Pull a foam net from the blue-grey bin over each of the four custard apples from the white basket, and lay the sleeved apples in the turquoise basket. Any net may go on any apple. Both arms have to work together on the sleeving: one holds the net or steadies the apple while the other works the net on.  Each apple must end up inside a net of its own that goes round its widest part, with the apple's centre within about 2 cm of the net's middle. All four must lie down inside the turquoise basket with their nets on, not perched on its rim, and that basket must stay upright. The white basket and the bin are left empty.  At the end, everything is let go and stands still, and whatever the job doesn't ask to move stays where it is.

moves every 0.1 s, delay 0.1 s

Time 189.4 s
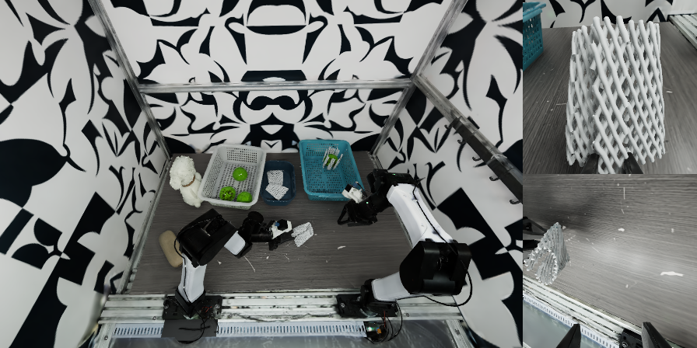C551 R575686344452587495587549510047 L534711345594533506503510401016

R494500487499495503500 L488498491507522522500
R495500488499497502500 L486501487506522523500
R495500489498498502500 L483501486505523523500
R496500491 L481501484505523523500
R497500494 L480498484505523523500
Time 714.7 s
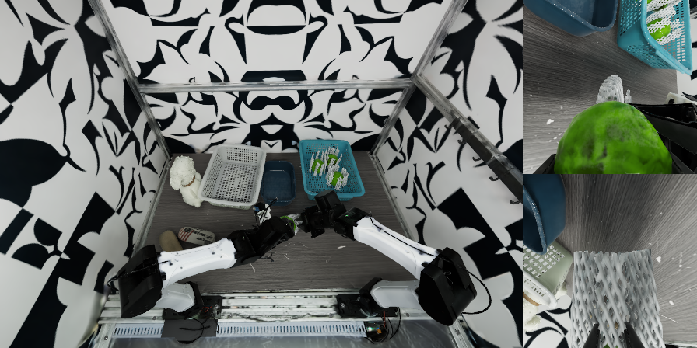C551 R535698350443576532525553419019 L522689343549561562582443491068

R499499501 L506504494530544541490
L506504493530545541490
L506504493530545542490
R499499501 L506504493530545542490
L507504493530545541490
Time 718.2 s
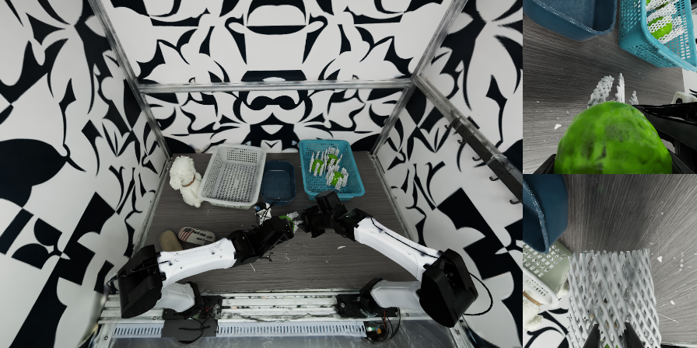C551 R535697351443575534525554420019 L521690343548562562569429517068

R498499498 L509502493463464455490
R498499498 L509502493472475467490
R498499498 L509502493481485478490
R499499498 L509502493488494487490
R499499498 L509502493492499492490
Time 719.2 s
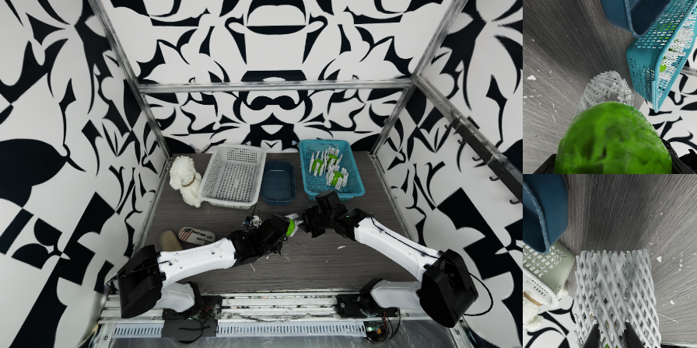C551 R535697350444576533525554419019 L522690342551562560526423558068

R498498500 L504501498
R498498500 L503501499
R498498500 L502501499
R497498500
R497498500
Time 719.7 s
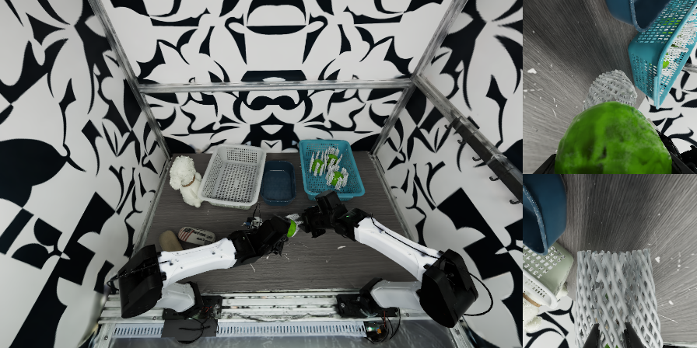C551 R535697350444576533525553419019 L523690341552562559526423558068

R497498500
R498498500
R498497500 L500500501510511512490
R499496500 L500500501519522523490
R499496499 L500500501527532532490
R499496499 L500500501531537537490
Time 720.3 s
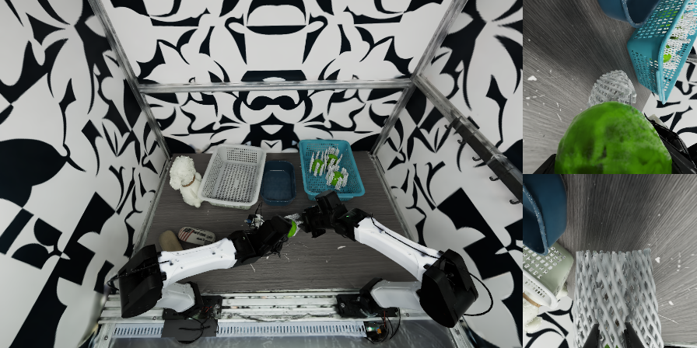C551 R536697350444576533525554419019 L523690341552562559549422539068

R499496499 L500501501534539540490
R499496499 L499501501535540541490
R498496500 L500501501535541542490
R498495500 L500501500535542542490
R497495501 L501501500535543542490
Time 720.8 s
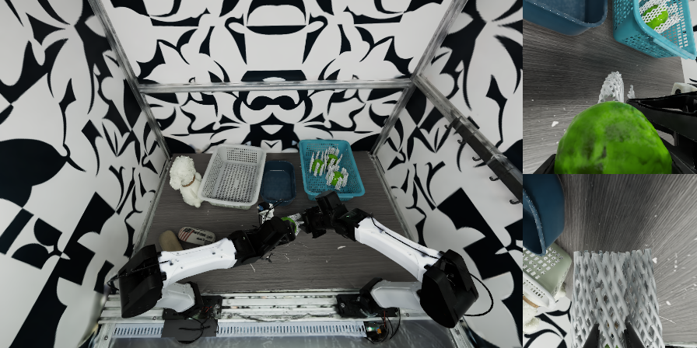C551 R536697350445577533526553419019 L523690342551562560583446486068

R497495501 L501501499535543543490
R497495501 L501501499535543542490
R497494502502500503490 L501501499535543542490
R497494502502500503490 L501501499534543542490
R497494502502500502490 L501501499534543542490
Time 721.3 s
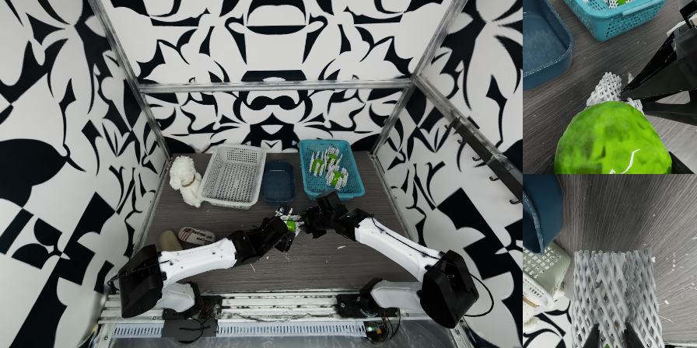C551 R536697349445577532526553419019 L522690342549562561572510431068

R497495502 L502502498534543542490
R497496502 L502502497534543542490
R498496502 L502502497533543542490
R498496501 L502502497533543542490
R498497501 L502502497533543542490
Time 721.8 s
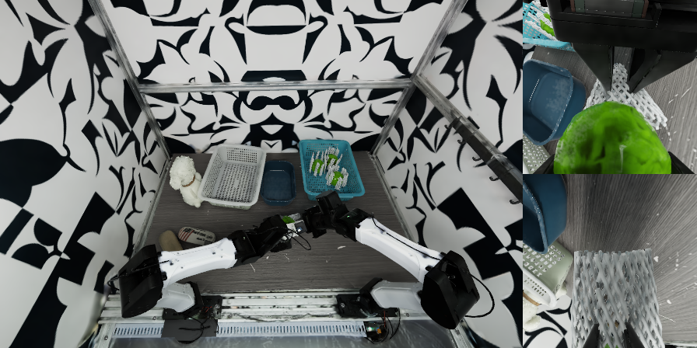C551 R536696350444576533526554420019 L522689343548562562523559423068

R499498500 L502502497533544542490
L502502497533543542490
R500501498 L502502498534543542490
R501502497 L501501498515521520490
R501503497 L501501499497498497490
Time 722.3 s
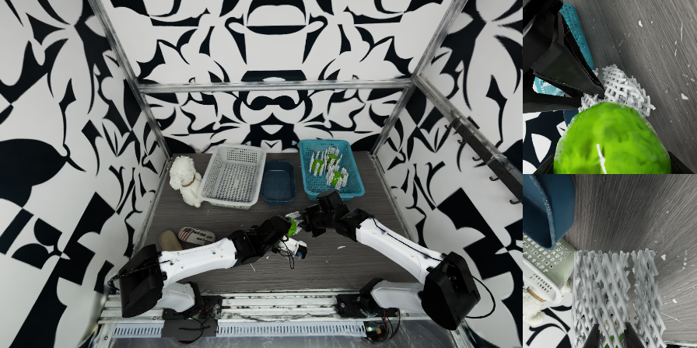C551 R535695351443574535525556421019 L523690342549562561460578453068

R501503497 L500501499482480479490
R501503497 L500501499473470469490
R501502497 L501500499469465464490
R501502498 L501500499467462461490
R501502499 L501499500466460459490
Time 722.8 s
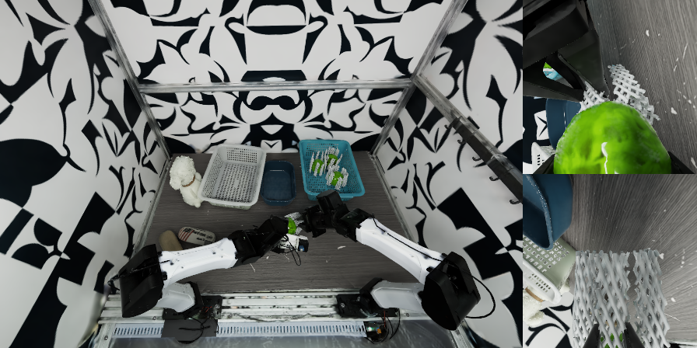C551 R535695350443575534525555420019 L523690342549563560501569428068

L501499500465459458490
R501501500 L501498501465459457490
L502497501465458457490
L501496502466457457490
R501501499 L501496503466457457490
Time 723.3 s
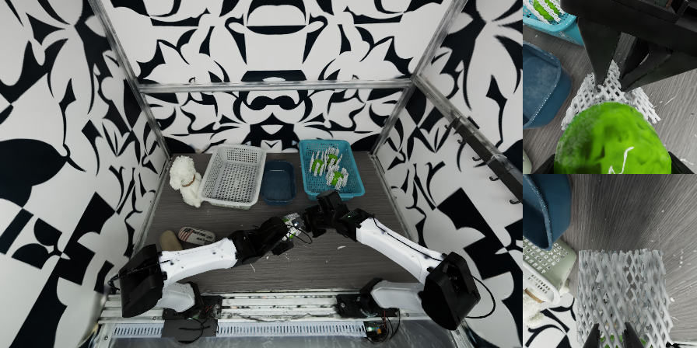C551 R536695350443575534525555420019 L523691341550565558565516426068

L501496503466457457490
R500500500 L501496503467458457490
L501495504467457458490
L501495504467457458490
R501501499 L500495504467457458490
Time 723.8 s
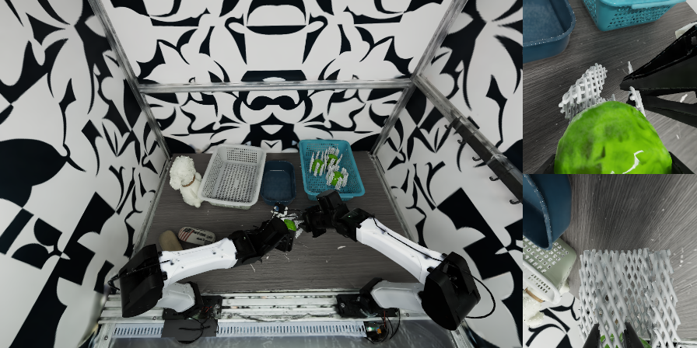C551 R535695350443575534525555420019 L523692340551565557586462466068

L500495505467457458490
L500495504467457458490
R502501499 L500495504467457458490
R502501499 L500495505467457458490
R502501499 L500494505468457458490
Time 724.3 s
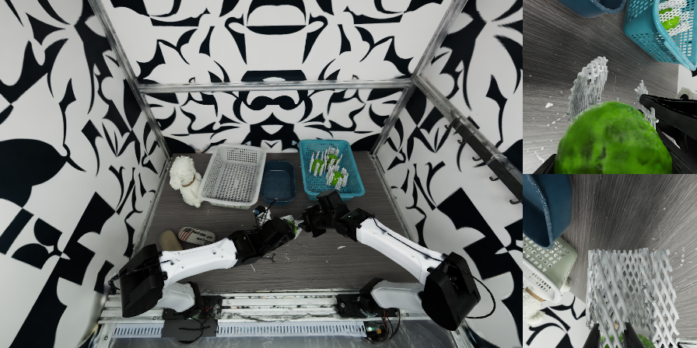C551 R535695350442574534525555420019 L523692340552565556560426530068

R502502499 L500494506477467469490
R502503498 L500493507487478479490
R502504498 L499493507495487488490
R502503499 L499492507499492493490
R502503499 L499492507501494495490
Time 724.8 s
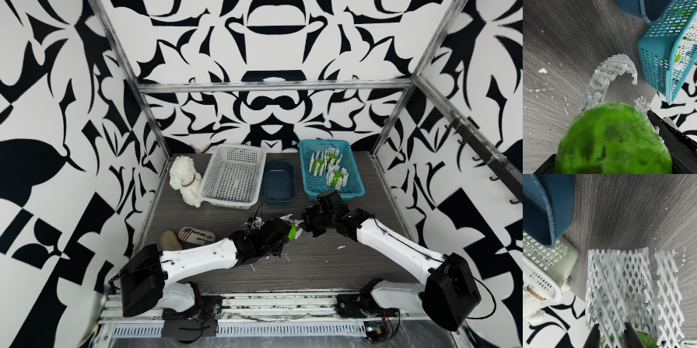C551 R535694350442574534525556421019 L523693339552565555532425558068

R502503499 L499492507502495496490
R502503499 L499492507503496497490
R502503499 L499492507503497497490
R502503499 L499492507504497498490
R502503499 L500492506504498498490
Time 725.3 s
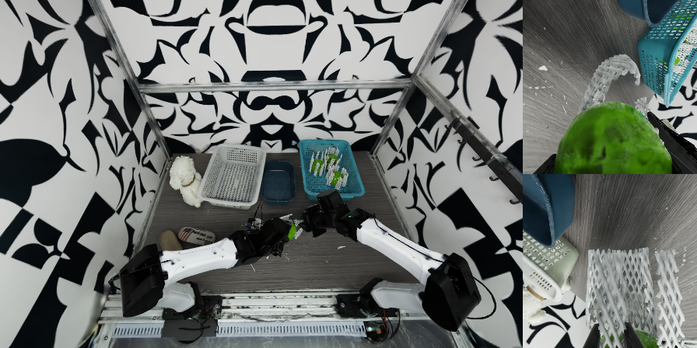C551 R535694350442574534525556421019 L523692339552565556530425559068

R502504499 L500492506503498498490
R502504498 L500493506503498498490
R502504498 L500493506503498498490
R502504498 L500493505503498498490
R502504498 L500493505503498498490
R502504498 L500493505503499498490
R502504498 L500494505503499499490
R502504498 L500494504503499499490
R502504498 L500494504503499499490
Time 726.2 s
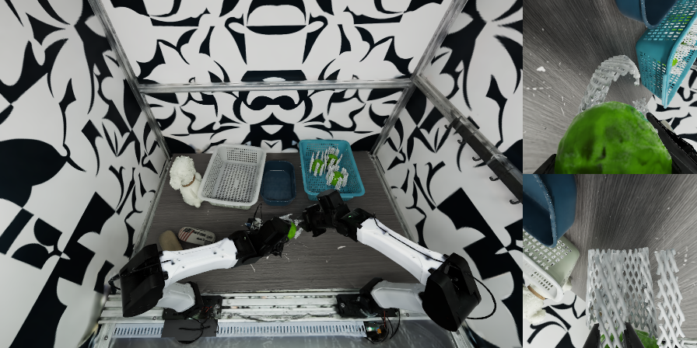C551 R535694350442574535525556421019 L523692340552564556529425559068

R502504498 L500494504503499499490
R502504497 L500494504
R502504497 L500495503
R502505497 L500495503
R502505497 L500495503
R502505497 L500495503
R502505497 L500495503
R502505497 L500495503
R502505497 L500495503
R502505497 L500495503
R502505497 L500495503
R502505497 L500495500
R502505497 L499495497
R502505497 L497493493
R502505497 L496492490
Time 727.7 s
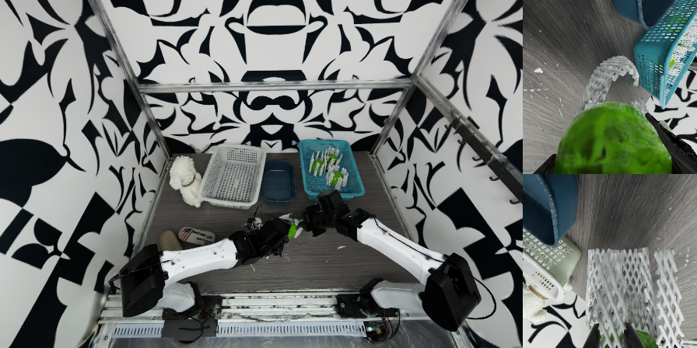C551 R535694350442574534525556421019 L523691340551562559527423558068

R501508501 L493488487
R501511506 L490487484
R501512512 L488489480497502501490
R503513517503503497490 L486496477495504504490
R507511522506506496490 L487505474492506507490
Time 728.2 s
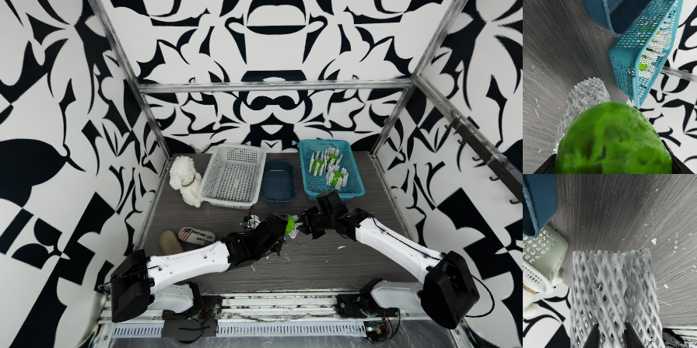C551 R533696346438574525528550418019 L520681342552553567517417553068

R509508524507507496490 L489511472491507509490
R510507525508507496490 L490514471490508509490
R511507526509508496490 L491513472490508509490
R511507527509508495490 L492512473491508509490
R512506527509508495490 L492511473491508509490
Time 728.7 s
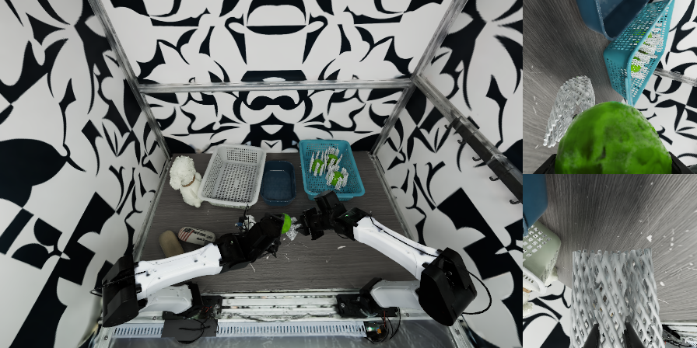C551 R532697346437574523528549418019 L517679340551553568517417553068

R512505527509508495490 L493511473491509508490
R512505527509508495490 L493511474491508508490
R512505527509508495490 L495513475491508508490
R511504525509508495490 L497516476491508509490
R510503521508507496490 L497517478491509509490
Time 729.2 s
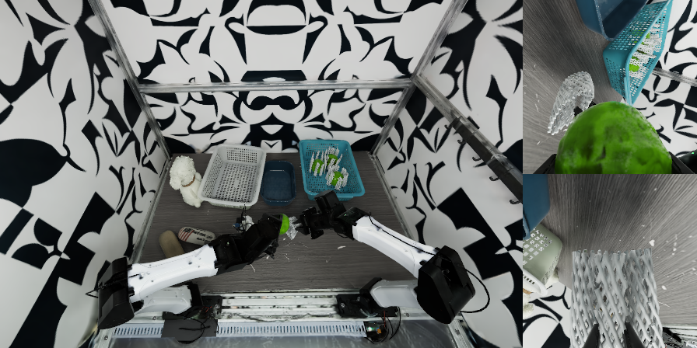C551 R533698349438574525528551419019 L516677338551553568517417553068

R508501515506506496490 L497516478491509508490
R506501510504504497490 L498516478491509508490
R504501506502503498490 L498515479491508508490
R503501503 L497515483492507507490
R502501500 L495516488493505507490
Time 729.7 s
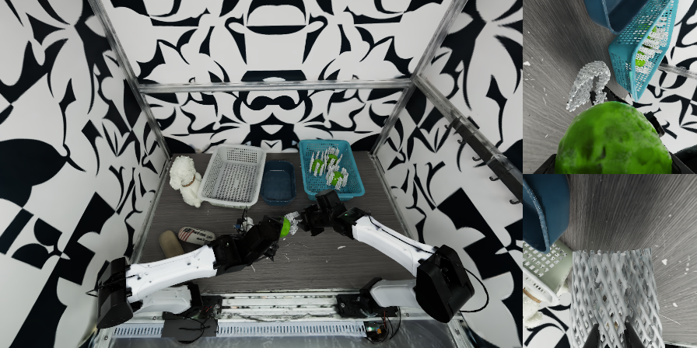C551 R535698353441574533525555421019 L517678334553557562522419555068

R501501499 L494515492495503506490
R500501498 L495511495497501505490
R500501498 L496507498498500503490
R500501498 L497504500
R499501498 L499502501
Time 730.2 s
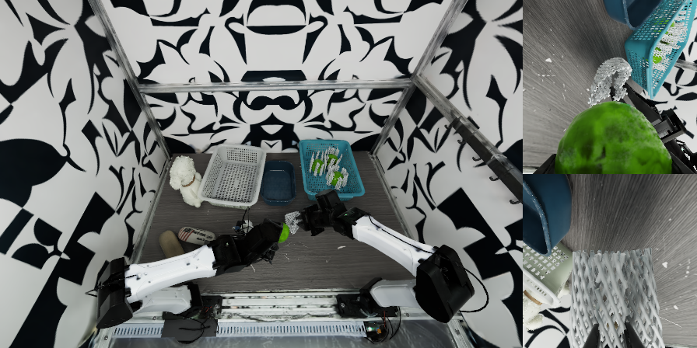C551 R535699353442574533525555420019 L515681332552562559527423558068

hold
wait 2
L501503504505504500490
L503505506509508500490
L504508506512512500490
L505507509514514500490
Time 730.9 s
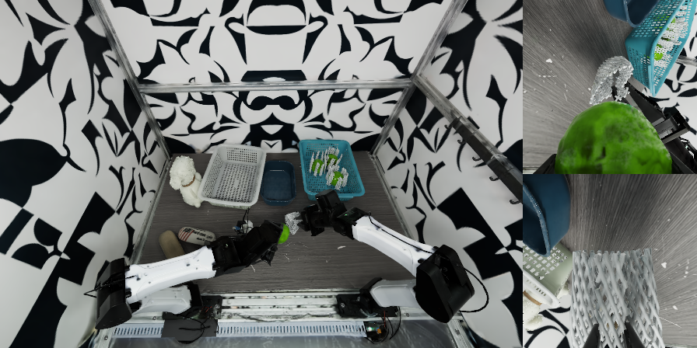C551 R535699353442574533525555420019 L515684333555560558531420552068

L508504510516515499490
L510501509517517499490
L511500508518517498490
L510499508518518498490
L510499508518518497490
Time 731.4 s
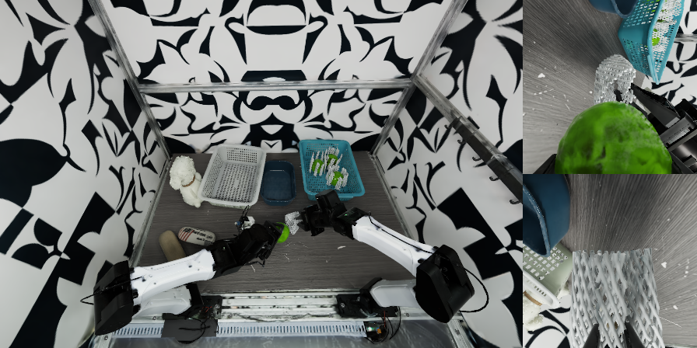C551 R535699353442574533525555420019 L516688336565551556539414533068

L510498508518518497490
L512498508519518497490
L512499507519518498490
L512501506515515499490
L511500505512512498490
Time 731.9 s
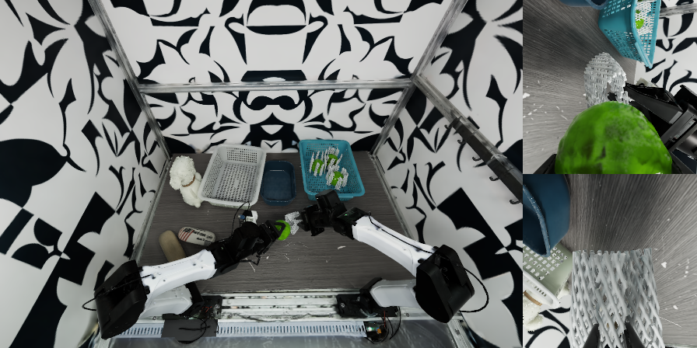C551 R535699353442574533525555420019 L518690339574542552542410513068

L511499505510509498490
L508500503508507498490
L506502504506504499490
L505503505504503499490
L505504506503502499490
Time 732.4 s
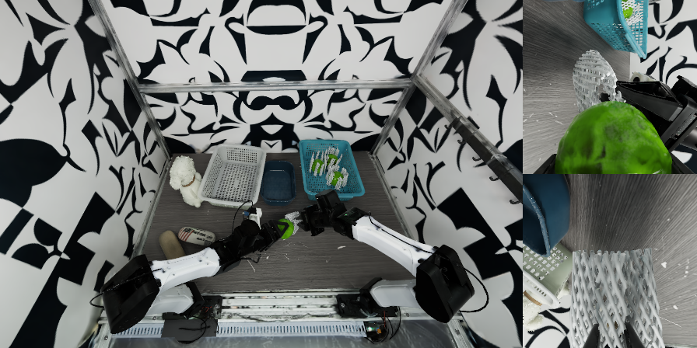C551 R535699353442574533525555420019 L521691340577539550542409506068

L503503505503502499490
L502500503503502499490
L501498502504502499490
L501499502503501499490
L501499502503501499490
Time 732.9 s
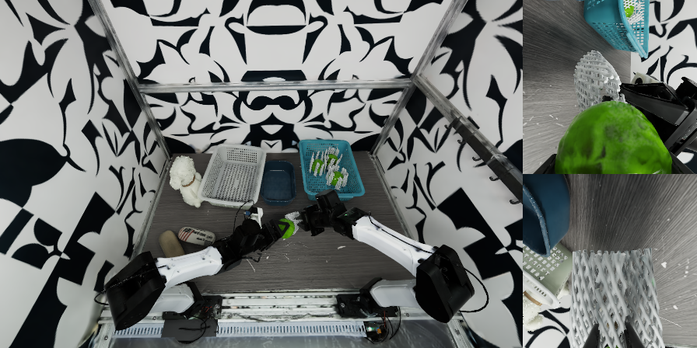C551 R535699353442574533525555420019 L521691341578539549542409505068

L501499502503501499490
hold
L500502501
L500502500
L500502500
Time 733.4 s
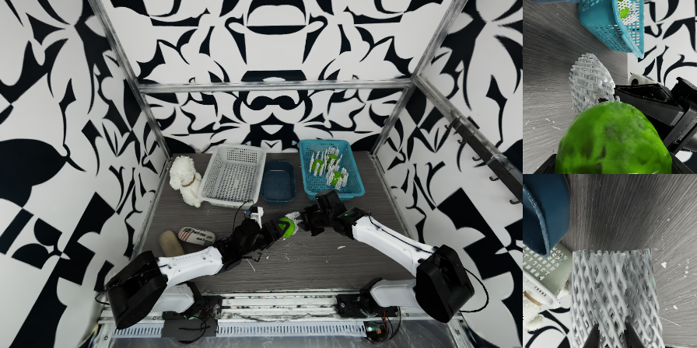C551 R535699353442574533525555420019 L522691341579537550541409503068

hold
L500502501
L501503502
L502504503
L503503503
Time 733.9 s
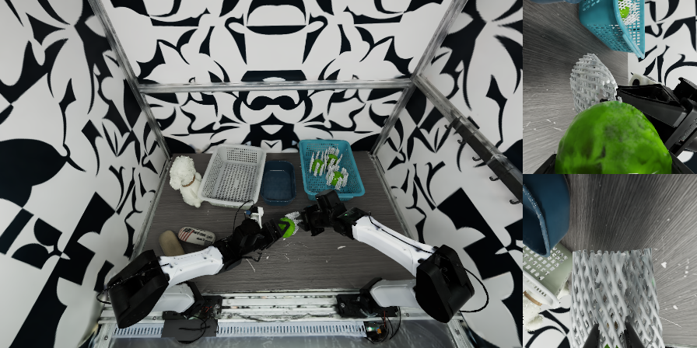C551 R535699353442574533525555420019 L522692342578537550541409503068

L503502503
L503500502
L502498502500499501490
L502497502499497503490
L501497502498496505490
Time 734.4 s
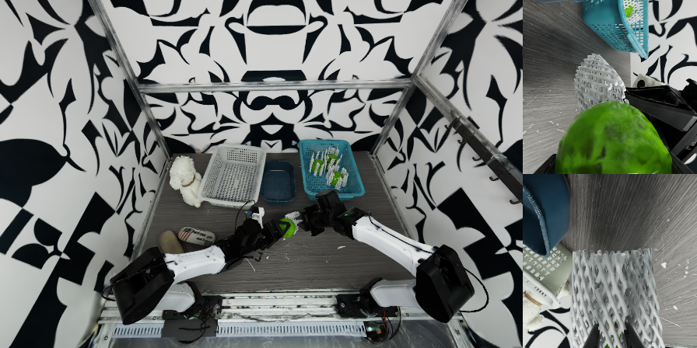C551 R535699353442575533525555420019 L522694342578538549542409503068

L502496502498495506490
L501495503498494506490
L500496503498493507490
L499497503498493507490
L499497503498492507490
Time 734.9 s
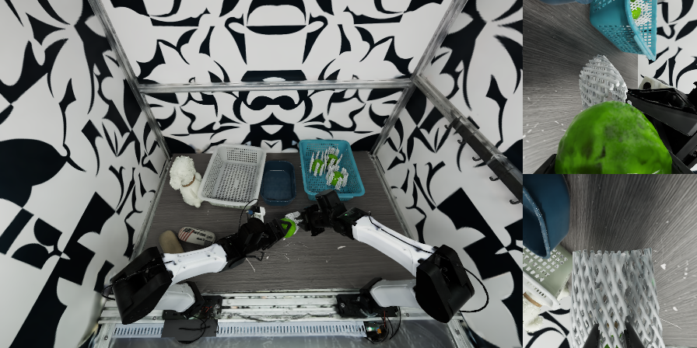C551 R535699353443575533525555420019 L523694343573544551548413506068

L499497503497492507490
L499498503497492507490
L498499503497492507490
L498499503497492507490
L498500504497491508490
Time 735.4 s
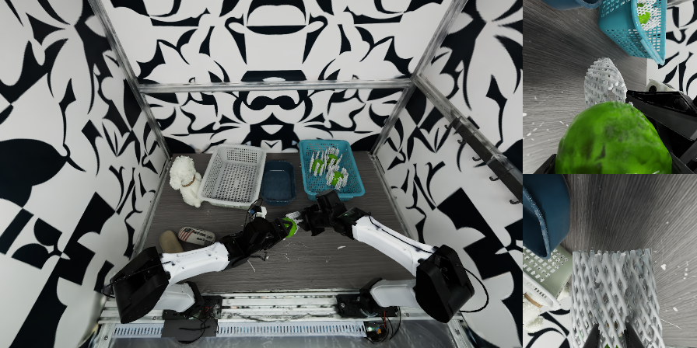C551 R535699353443575534525555420019 L523693343569550553553416510068

L498500504497491508490
L497501504497491508490
R498498499 L497502504497491508490
R498498499 L497502504497491508490
R498498498 L496502504497490509490
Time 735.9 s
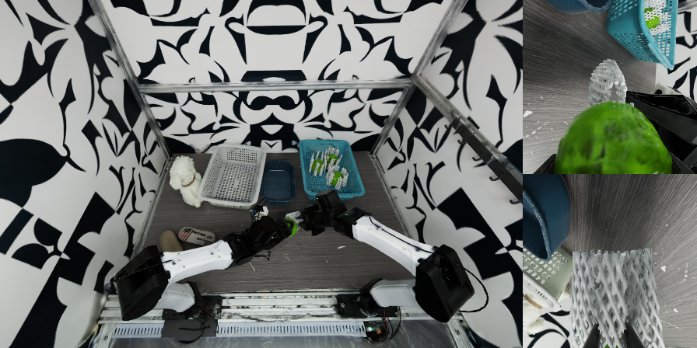C551 R536699353443575534524554420019 L524693343562555555558420514068

R497497498 L496502504497490509490
R497497498 L495503505497490509490
R497497498 L494503505498491507490
R496497498 L494504504498493506490
R496497498 L495503503499494504490
